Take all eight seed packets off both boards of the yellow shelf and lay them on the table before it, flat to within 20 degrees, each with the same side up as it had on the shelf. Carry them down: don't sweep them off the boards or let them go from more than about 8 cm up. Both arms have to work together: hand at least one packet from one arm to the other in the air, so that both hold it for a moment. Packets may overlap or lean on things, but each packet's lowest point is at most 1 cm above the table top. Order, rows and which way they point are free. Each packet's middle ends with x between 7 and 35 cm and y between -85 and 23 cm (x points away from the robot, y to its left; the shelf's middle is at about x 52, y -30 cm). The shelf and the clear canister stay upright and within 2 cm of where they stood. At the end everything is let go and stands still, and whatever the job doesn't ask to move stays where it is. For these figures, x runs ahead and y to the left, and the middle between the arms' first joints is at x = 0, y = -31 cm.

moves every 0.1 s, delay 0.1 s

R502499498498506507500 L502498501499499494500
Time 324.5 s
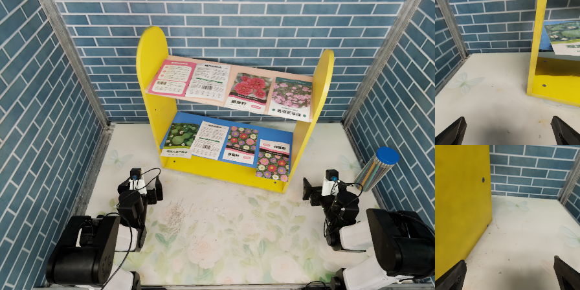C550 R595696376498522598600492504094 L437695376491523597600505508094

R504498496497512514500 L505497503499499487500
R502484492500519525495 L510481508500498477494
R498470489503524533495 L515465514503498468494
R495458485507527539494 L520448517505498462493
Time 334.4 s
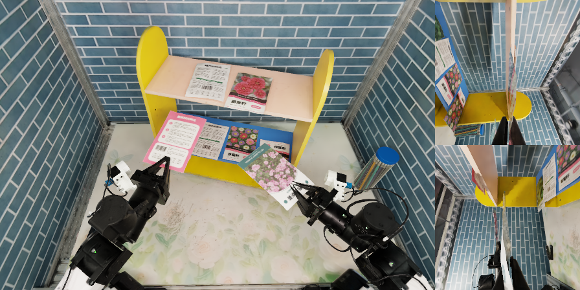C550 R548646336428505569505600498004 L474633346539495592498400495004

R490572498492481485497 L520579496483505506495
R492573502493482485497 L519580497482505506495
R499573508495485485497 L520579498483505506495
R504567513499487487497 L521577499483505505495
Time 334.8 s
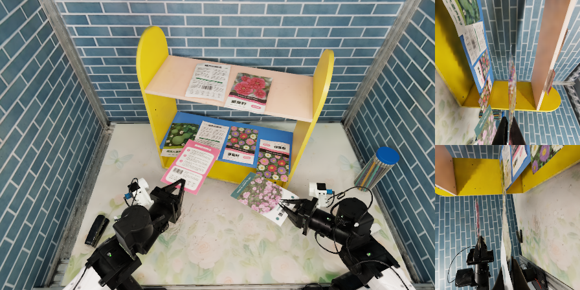C550 R548676338421531554525595483004 L482659345545515588507401513004

R511558519502492490497 L523574502485505504495
R516552524504496492497 L524570504487504503495
R516540522505499495497 L522565506490504502495
R514531519506500498497 L521559507492504501495
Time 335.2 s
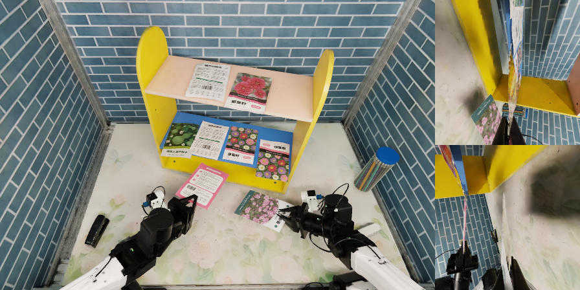C550 R553698342424544548535590473004 L488681346546532583517405527004

R508514514508499500497 L514548506495503500495
R504506511507499501497 L510538504496502499495
R501502508507499501514 L505522501499501497495
R501507506506499501509 L502513499500501496495
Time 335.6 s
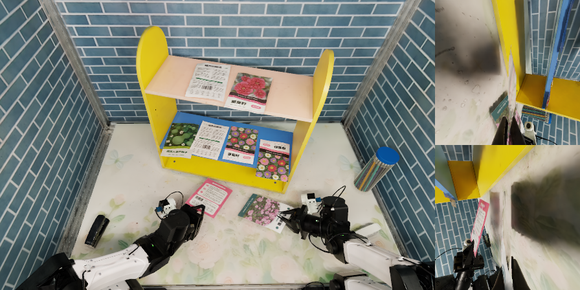C550 R554704344424543549535590476011 L492698348546541579523409534004

R504514501502500499529 L500513497500500496514
R507516498500500498520 L499518496499500497507
R508514499499500496527 L496525492497500500528
R509516499497500494516 L493528489495500501520
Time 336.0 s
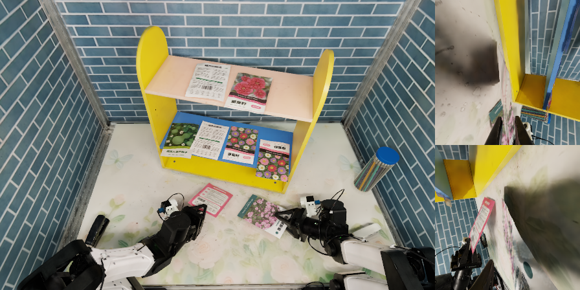C550 R556709343425545549537590475042 L492701349546540579522408534022

R506513499497500495508 L492529488493500502527
R505508501498501497500 L492532487491500504516
R504504503 L493526488492501503509
R504504504 L494519489494501502500
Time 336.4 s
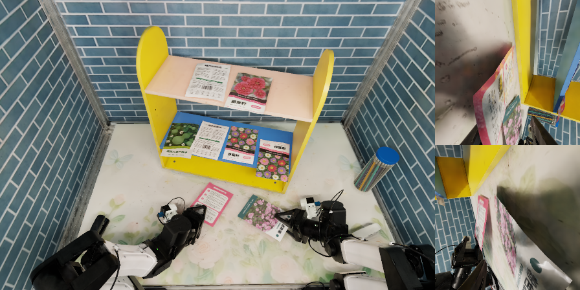C550 R556711342425547547540588475050 L491707347545545577524411538049

R504504504 L495514491495501501500
R504504504 L496513492496500501500
R504503504 L495512492496500501500
R504502504 L495512492496500501500
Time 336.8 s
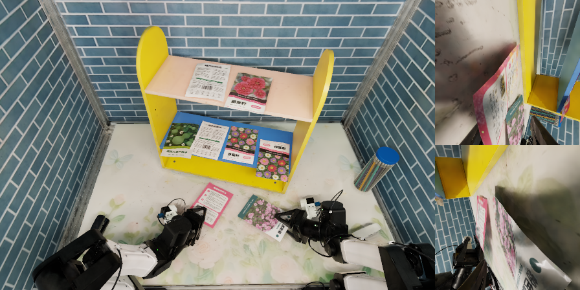C550 R556712342426548547540588474050 L491708346545546577524411539049

R502500504 L496510493496500501500
R501499503 L498507495
R500498503 L499505497
R500497503 L499504497
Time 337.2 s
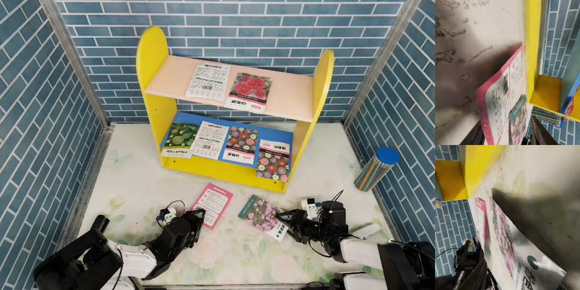C550 R557712343427549548541587473050 L490710345545547576524412541049

R500498502 L499504498
L499503499
hold
hold
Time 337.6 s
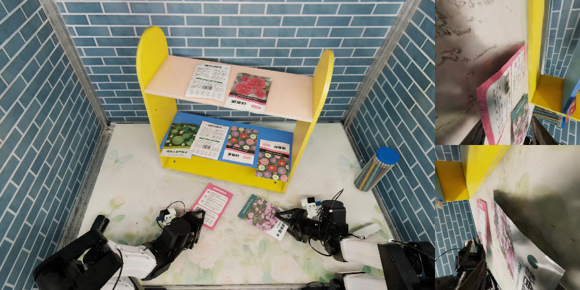C550 R557712343427548548540588474050 L490710345545548575525413542049

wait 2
R502504494497499499500 L496505496498500502500
R504507488495498498500 L493509493496500504500
R510508482493497496500 L489510487493499506500
R514506478493496495500 L488508483492499506500
